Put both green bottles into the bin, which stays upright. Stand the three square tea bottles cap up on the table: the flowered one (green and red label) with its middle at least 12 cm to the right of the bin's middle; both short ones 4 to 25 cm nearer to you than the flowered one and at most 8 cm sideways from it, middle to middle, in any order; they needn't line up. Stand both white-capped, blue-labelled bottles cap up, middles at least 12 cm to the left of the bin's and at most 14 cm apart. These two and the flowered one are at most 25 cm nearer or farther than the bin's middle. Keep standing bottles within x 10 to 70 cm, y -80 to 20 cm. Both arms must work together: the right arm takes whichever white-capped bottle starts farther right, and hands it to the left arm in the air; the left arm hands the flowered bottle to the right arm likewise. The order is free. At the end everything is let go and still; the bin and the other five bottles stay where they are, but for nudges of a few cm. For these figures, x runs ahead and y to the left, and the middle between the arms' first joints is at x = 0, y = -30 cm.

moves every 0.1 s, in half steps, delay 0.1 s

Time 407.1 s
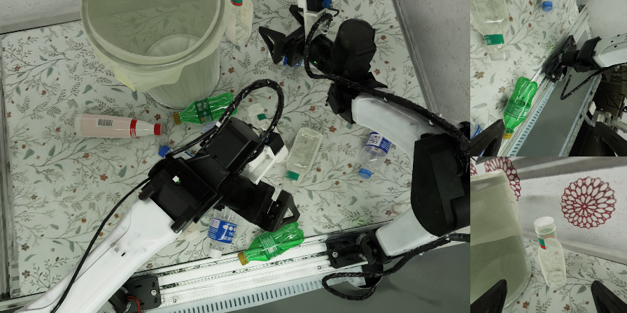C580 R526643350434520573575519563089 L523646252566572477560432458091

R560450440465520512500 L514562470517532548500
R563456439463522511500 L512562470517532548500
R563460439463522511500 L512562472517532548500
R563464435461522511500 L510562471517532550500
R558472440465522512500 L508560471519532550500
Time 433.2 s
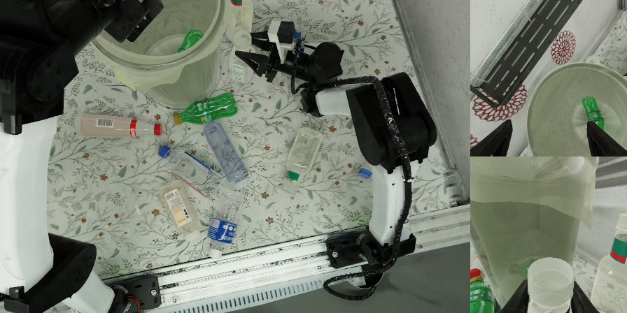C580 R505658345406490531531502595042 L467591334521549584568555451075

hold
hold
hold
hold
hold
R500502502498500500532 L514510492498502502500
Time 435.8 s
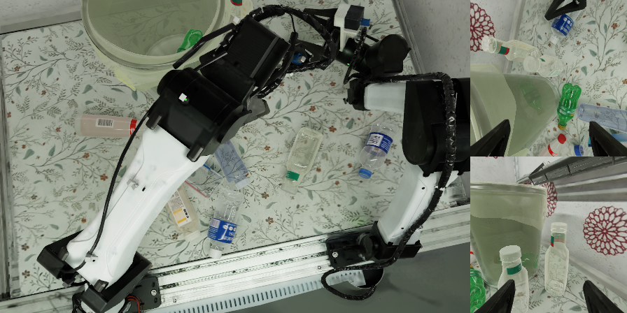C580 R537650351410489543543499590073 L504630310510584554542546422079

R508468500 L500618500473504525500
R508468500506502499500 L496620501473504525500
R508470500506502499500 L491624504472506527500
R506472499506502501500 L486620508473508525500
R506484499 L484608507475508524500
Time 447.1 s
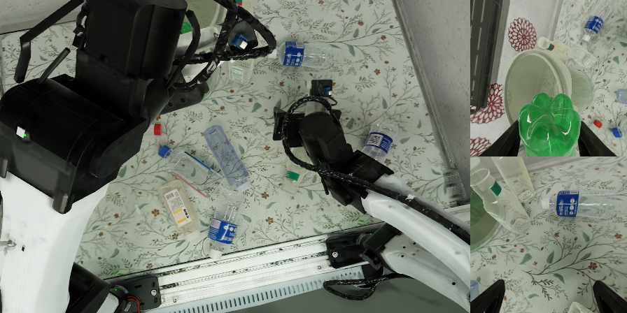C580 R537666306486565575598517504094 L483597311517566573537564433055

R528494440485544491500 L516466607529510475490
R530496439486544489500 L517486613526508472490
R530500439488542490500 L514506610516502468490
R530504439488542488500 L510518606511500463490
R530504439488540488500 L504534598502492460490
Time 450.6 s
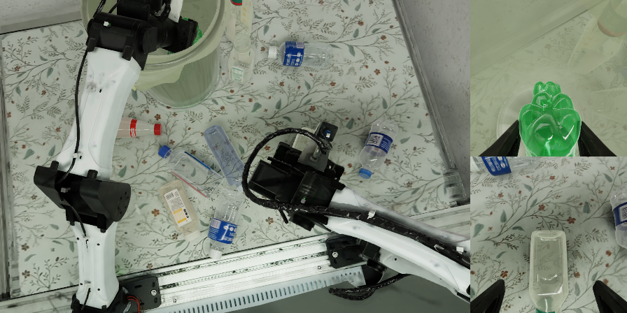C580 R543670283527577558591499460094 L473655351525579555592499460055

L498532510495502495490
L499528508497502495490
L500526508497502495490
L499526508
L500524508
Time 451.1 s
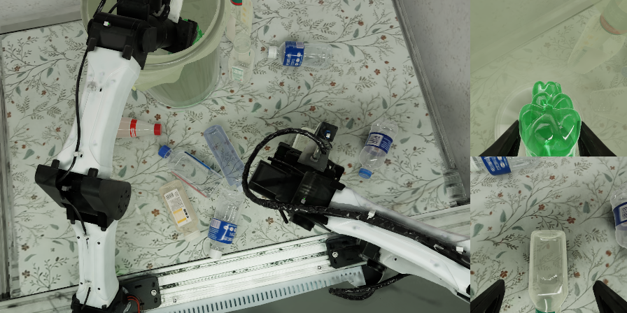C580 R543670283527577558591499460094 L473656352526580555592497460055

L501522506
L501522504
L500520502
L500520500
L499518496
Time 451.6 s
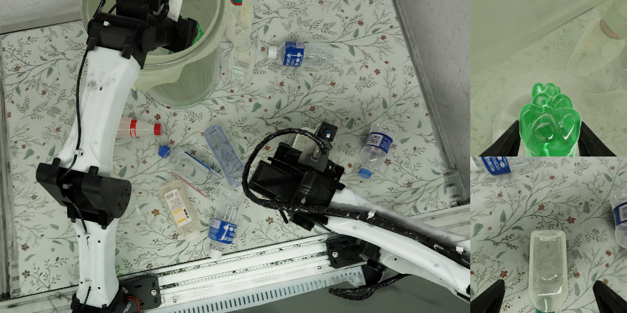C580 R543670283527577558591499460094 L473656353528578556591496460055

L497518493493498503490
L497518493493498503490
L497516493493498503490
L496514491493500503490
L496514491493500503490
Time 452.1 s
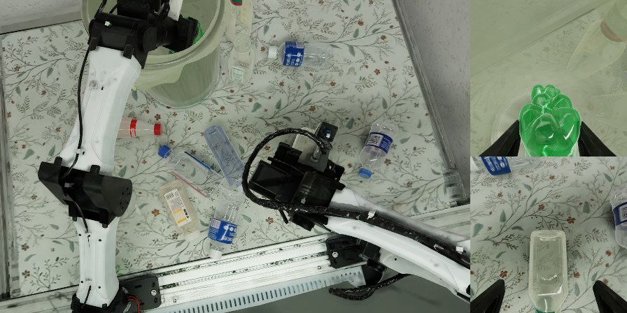C580 R543670283527577558591499460094 L474657354528578556591496460055

L496514489493500503490
L496512489493500503490
L498512489493500503490
L498512491
L499508494
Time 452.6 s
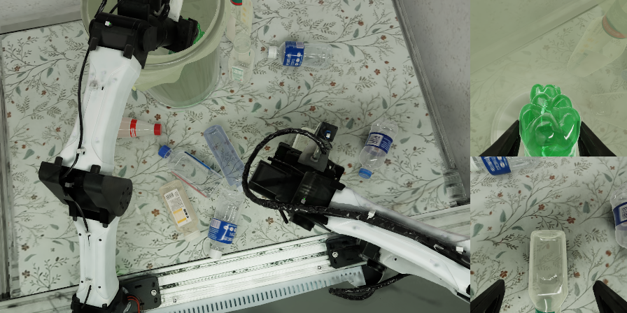C580 R543670283527577558591499460094 L473657353528579555592495460055

L500506498
L500506498
L500506498
L500504498
L500506498
L498504498
L498504500
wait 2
R498512500 L500502500500500500521
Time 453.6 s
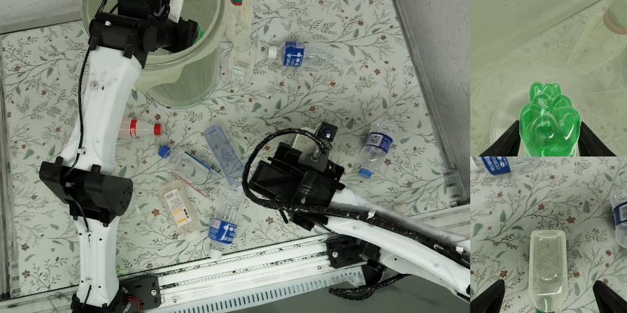C580 R543670283527577558591499460094 L473658353528580554592495460055

R498526500 L500502500500500500521
R496546499 L502494502502500498514
R496560499 L506448513515502495500
R494568501 L508408522526502493500
R491566504 L508398522530504493500
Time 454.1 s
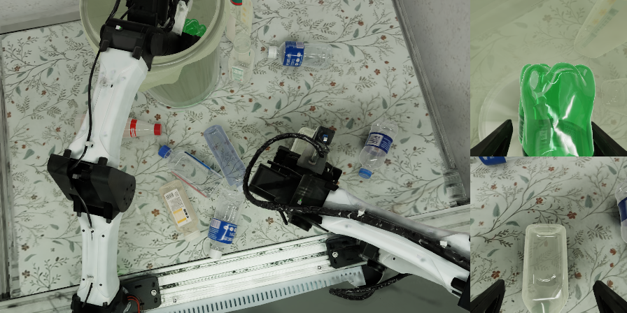C580 R544676282527577558592497460094 L472669350524586545592495461074

R488554508 L506378522533504496500
R488544508503502505500 L504362519537506497500
R489532506 L504346519543510500500
R491524504 L501338518546510503500
R495516503 L501364515538510503500
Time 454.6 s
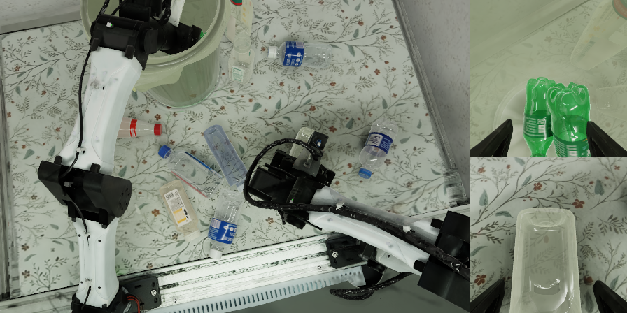C580 R543685282527577558592498460094 L472658352525580554591499459074

R497512504500502500492 L500368510539510507500
R500508502500502498492 L501368506539514511500
R502508500500502498484 L501364504541514512500
R502508500500502498484 L500346498546518517500
R502508500500502498484 L503332493549522522500
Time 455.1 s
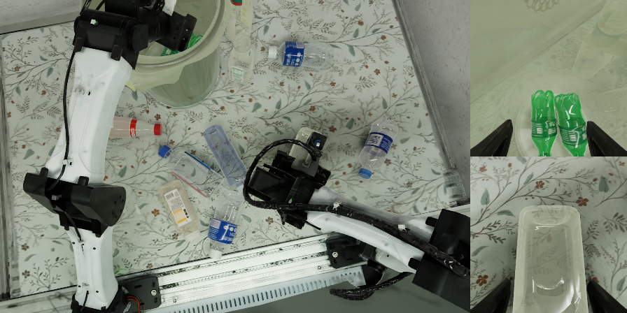C580 R542686282526577558591500459078 L471645353524574563588511454074

R504506501498500498484 L505356493542518516500
R502502500500500498484 L509386494534514513500
R502500500500500498484 L510392490533516517500
R502500500500500498484 L509380483538520526500
R502500500500500498484 L509366475541526532500
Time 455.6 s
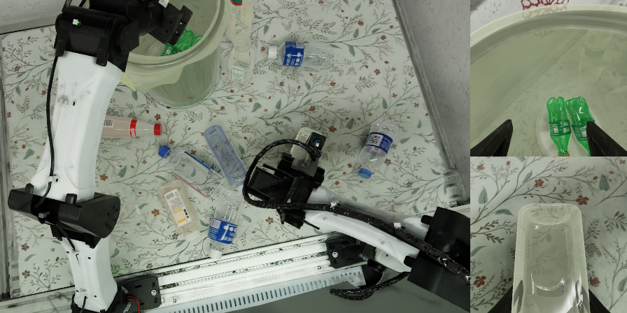C580 R543687282526577558591500459055 L470632352522568570581528448074

R502500500500500498484 L510356471544528537500
R502500500500500498492 L508360469543530541500
R502500500500500498492 L506370467541528542500
R502490500500500498492 L506378467539528542500
R502478500 L505384464536528544500
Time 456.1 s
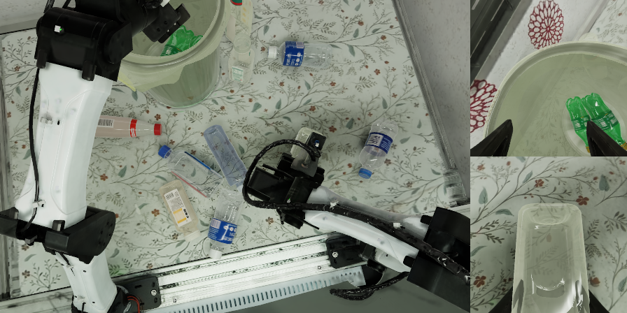C580 R543687282527577558591499459055 L471617347519561577561554442074

R502460502498502500490 L504398468532524537500
R497446506497502504490 L503412472527520528500
R490438508499502508490 L503422476523514521500
R491442506496502509490 L503428476522512514500
R498460502495502505490 L504434480519508510500
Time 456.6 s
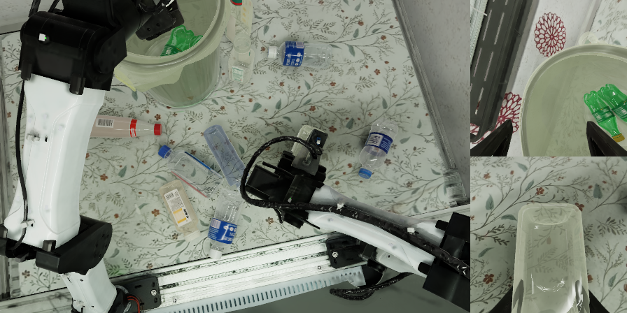C580 R542682283527577558591499459055 L472609344517556581541570442074

R497468504490504508490 L506436481518506503500
R495472507488506510490 L505434485518504499500
R490470510487506514490 L505434485517504497500
R486468512489506516490 L505434487517504495500
R486472508487504516490 L507434487517504495500
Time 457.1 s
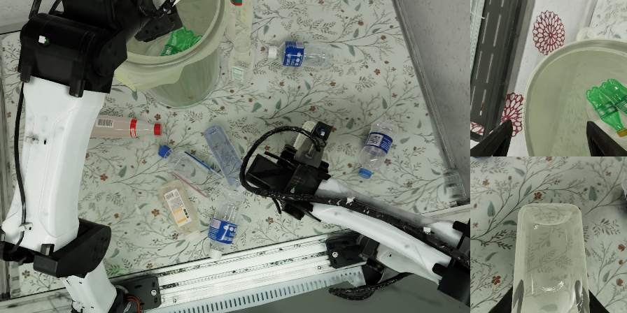C580 R542678284528581552589498454055 L471608343516557581536573442074

R486472508487506516490 L506438489515504495500
R487474506489502514490 L505452493513502494500
R489478502494500511490 L506472499509502496500
R492484500497498507490 L504494501
R492484500499498508490 L504510503
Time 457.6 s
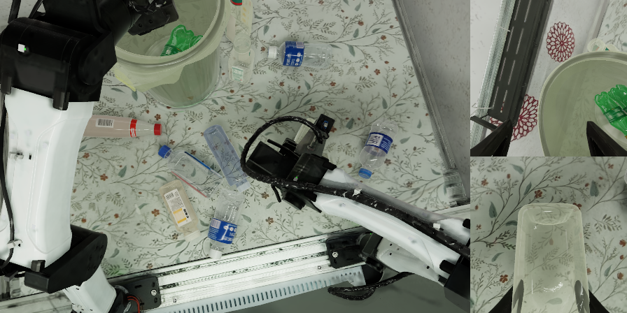C580 R541676285526585546587500451055 L472599342518549585537577448074

R491482502500498508490 L504520503
R491482504500498508490 L502516502
R493482505501498506490 L502512502
R493488505 L502508502
R496494501 L500506502
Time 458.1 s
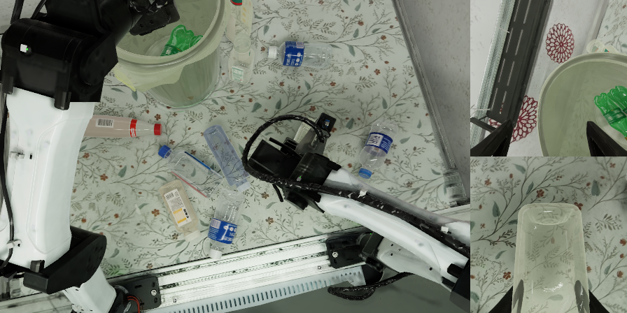C580 R541675285524586546588502452055 L472600342519549585537577447074

L500506502
L500506502
L500506502
L500506502
L500506502
L500506502
L500506502
L500506502
R496492509495506507490 L510510488494498497500
R491486517489510514490 L523516476489496494500
R487480528479514523490 L537524456486494489500
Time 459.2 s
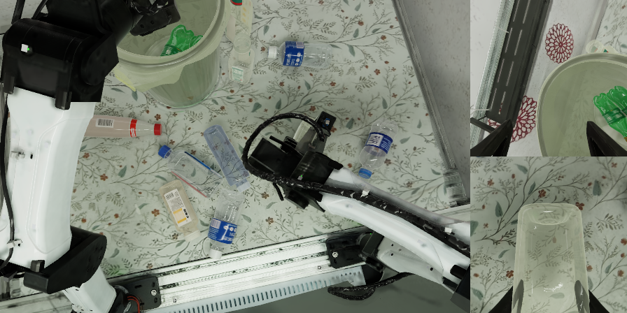C580 R540673286522587545587503451055 L473601341519550584538576446074

R485484528470516527490 L544518441485492485500
R483492525464514528490 L540516430485488483506
R480502521460514529490 L536496429490486480506
R479510516456512530490 L530494430492484480506
R477510516455512532490 L529496432492482480500
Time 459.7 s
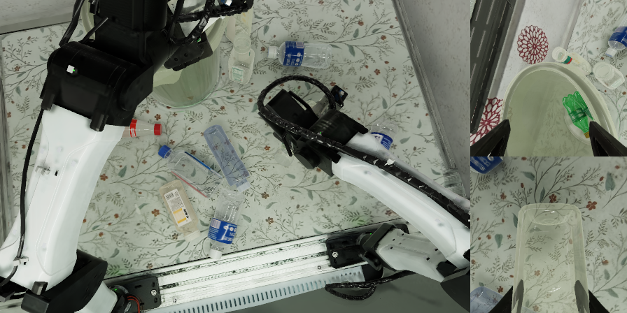C580 R538666295509595530578513438055 L484610330523560576543564436080

R477510516457512535490 L528506436492482480500
R475510514456512536490 L528512438492480480500
R473510513456512536490 L526516440493480482500
R471510515456512538490 L523514441495480483500
R471510515456512538490 L519514443495478483500
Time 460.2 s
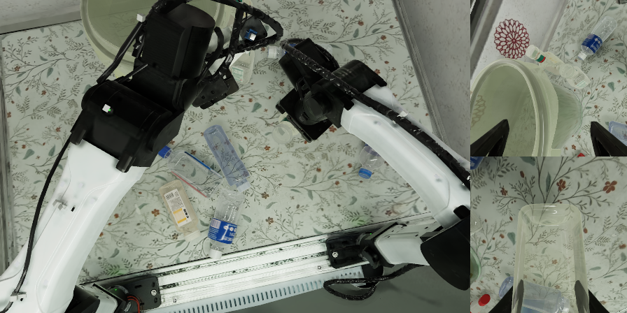C580 R535664303489599510566514427055 L493618317523567571553552433082

R471508515458512541490 L517514442497478483500
R471508515458512541490 L513516443497476483500
R471508515457512543490 L511520443497476485500
R471508515457514543490 L509522445497476485500
R471508515457514543490 L505524444497474485500
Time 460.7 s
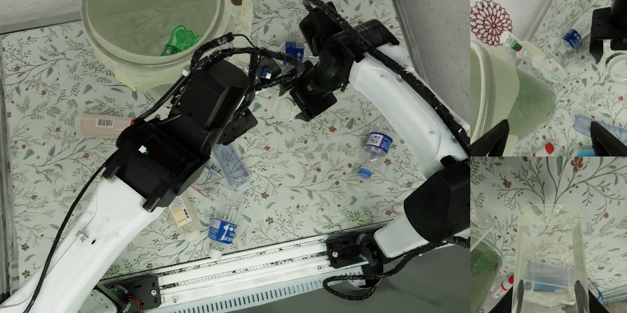C580 R532663310467594492554513417055 L499627303522571567562543434082

R469508514457514543490 L501526443496474487500
R468506516457514545490 L498524445498472487500
R470512517457516545490 L494524444498472487500
R470514517456516547490 L492526444500472490500
R473534511460514541490 L488528443500472490500
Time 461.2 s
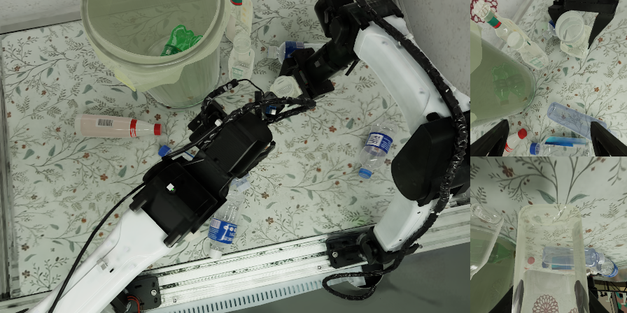C580 R529664317444581480543507410055 L502638290518575563571535439082

R474550507465512536490 L486528444500472490500
R478556498475506526490 L484530444500472490500
R482554497484504517490 L484528446502472490500
R487546493490502512490 L482530444502472490500
R489542492490502510490 L482530446502472490500
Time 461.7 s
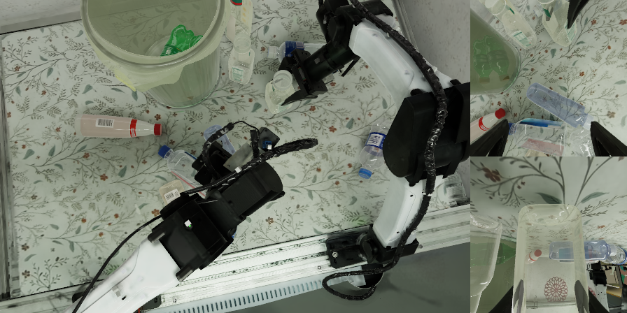C580 R527670319433569474537501407055 L502648276514578561579529445082

R491536492488502510490 L480530445504472489500
R492532490486502508490 L480530447504472489500
R492528488486502508490 L478532445504472489500
R494526489486502508490 L478532447504472489500
R494524489486502508490 L478532447506472489500
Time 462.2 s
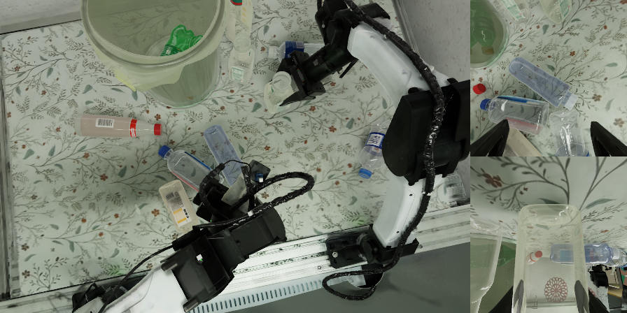C580 R527672320432569475537502407055 L501659261511580559586522455082

R494524487486502508490 L477530451506474491500
R496522489489500506490 L479516470508478491500
R497514493493500503490 L478512477507480493500
R498506498 L479508482507480493500
R500506498 L479510480507484495500
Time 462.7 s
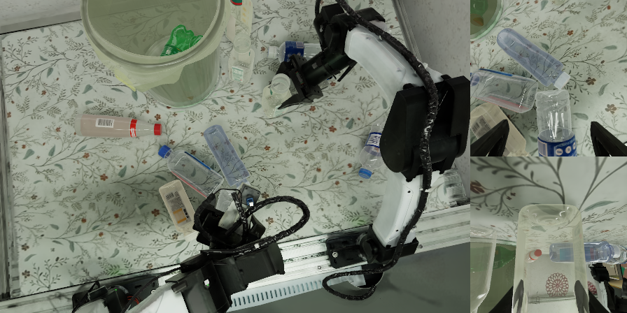C580 R526674319429565472536498407055 L500666252509580559591517462082

R500506498 L479508482509486498500
R500506498 L479500492508488500500
R500504498 L480496496508490500500
R502504498 L482496499508490500500
R502504498 L478500496508492501500
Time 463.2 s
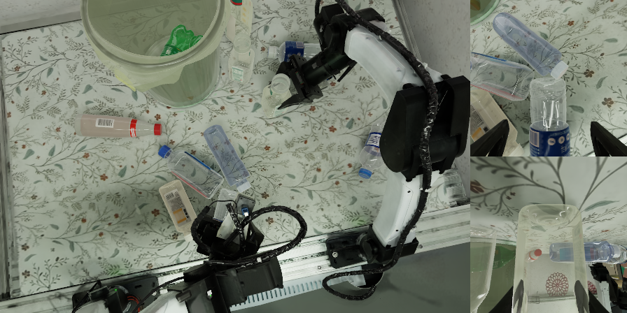C580 R526675319429565472536499407055 L499669247509580559593514467082

R502504498 L479502494508492501500
R502504498 L479500494508492501500
R502504498 L481498494510492502500
R502504498 L482494501510494502500
R502504498 L481492504509494504500
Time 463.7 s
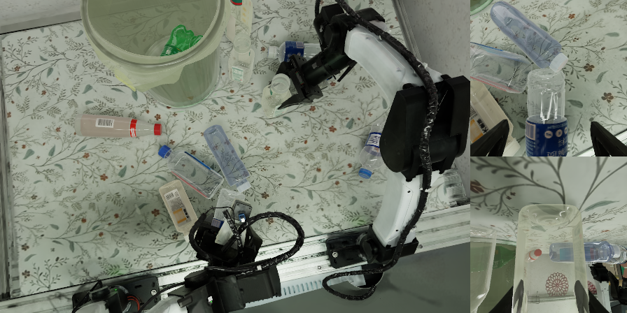C580 R526675319429565472536499407055 L499672245509580559594512469082

R502504498 L482490509509494504500
R502504498 L482488509509496506500
R502504498 L482488509509496506500
R502504498 L482488509509496506500
L482490507507498505500
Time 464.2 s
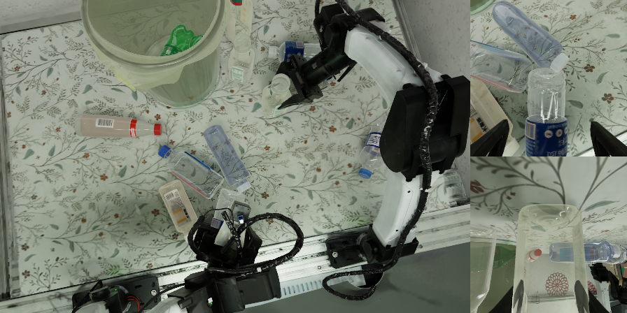C580 R526675319429565472536499407055 L498671245509579560595512471082

L485494503505498507500
L488500500
L492502499
L498504500
hold
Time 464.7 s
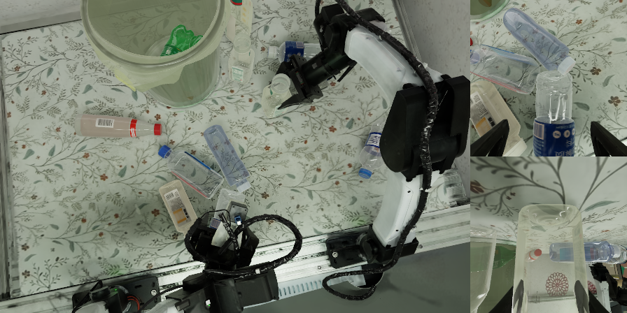C580 R526675319429564472536499407055 L496670246506578563595515472082

hold
hold
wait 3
R502502500498500500532 L504514499
R502502500498500500532 L506526499
R498496502500500502521 L504546499
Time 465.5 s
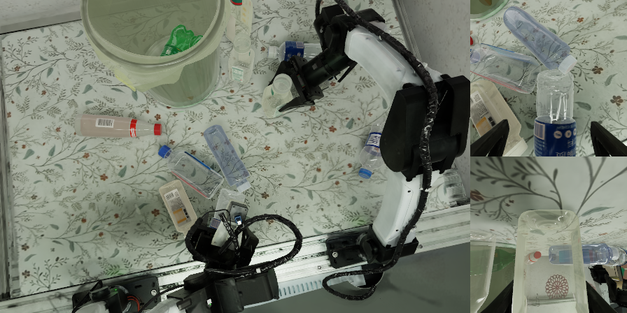C580 R527677318431566471536497407075 L496671246505578563595516472082

R491480504503502507500 L502560498
R497466507502502509500 L500564500
R502458511502502509500 L504558503501500492500
R515438515504502509500 L507546503502502490500
R526420523506502509500 L509538504502502490500
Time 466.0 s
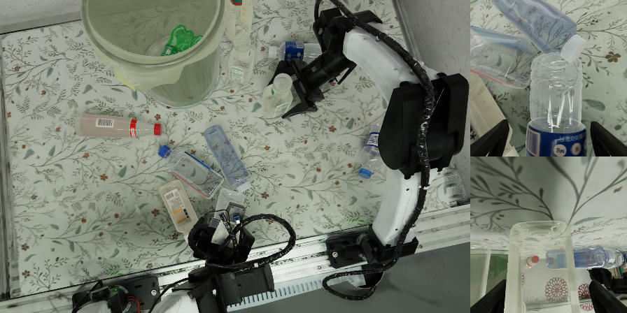C580 R528677318433567469537494407085 L494684245503578562594518472082

R544412527507504507500 L511526506501502492500
R554410525507506507500 L511520504501502494500
R533428510501500506500 L507512503501502494492
R510442500499496506500 L504508501501502496492
R493460493497494504500 L502506502500502498484
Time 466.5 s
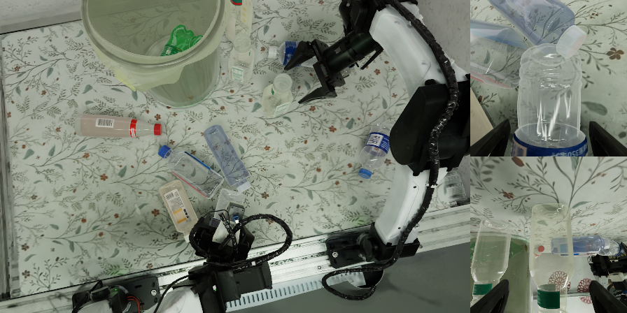C580 R537665323430567474534498406085 L495687245506578563595516472077

R489480492495496503500 L502504500500502498484
R491492492495498503500 L500504500500502500484
R492492499 L500504500500502500484
R494490501 L500504502500502500484
R493490503 L500504500500500500484
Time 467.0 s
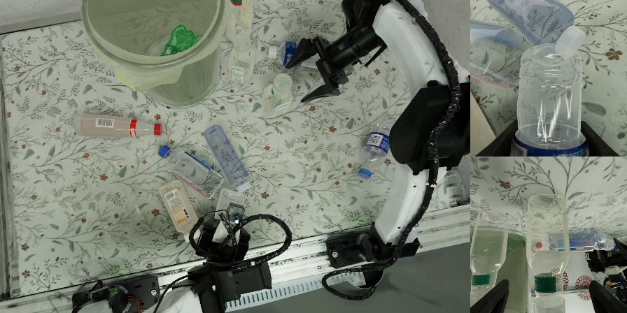C580 R537663322431566471535496407085 L496687245506578563595515472059

R493492503 L498492500498500500492
R493492503 L498480498498500500492
R494496501 L499462494503504505492
R496496501 L502448488508508510490
R498498502 L506438489512510510490
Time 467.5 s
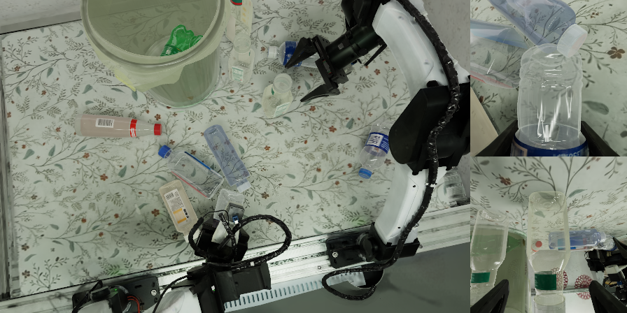C580 R536662322430566471536497407085 L494686245505578563594517471059

R498498502 L509438494513510507490
L502444502514508511490
L497450507514506513490
L499452508516506513490
L500452508516506511490
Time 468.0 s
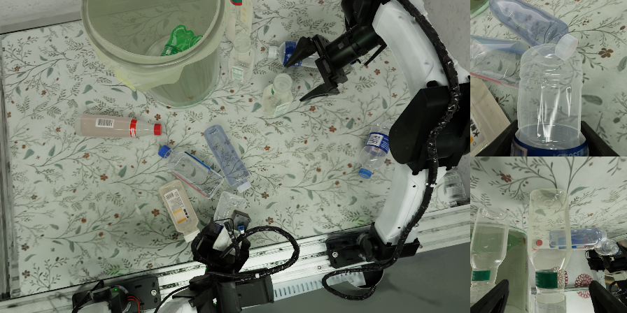C580 R536662322430565471536497407085 L495680243504575566591525467059

L499454508514506511490
L500452510514506511490
L502454509513504509490
L505458507511504504490
L505464505508502500490
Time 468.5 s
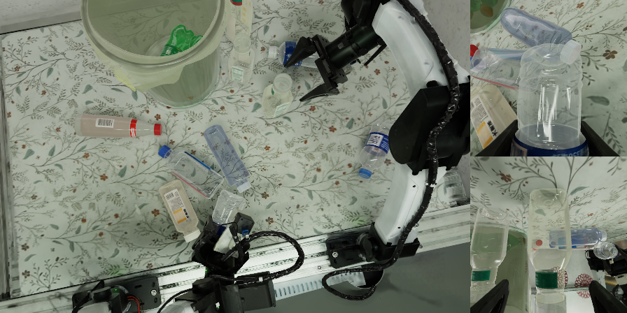C580 R536662322430565471536497407085 L494677244500571570587534465059

L505468505506502499490
L506470503507500497490
L506470503507500497490
L507474503
L506482503
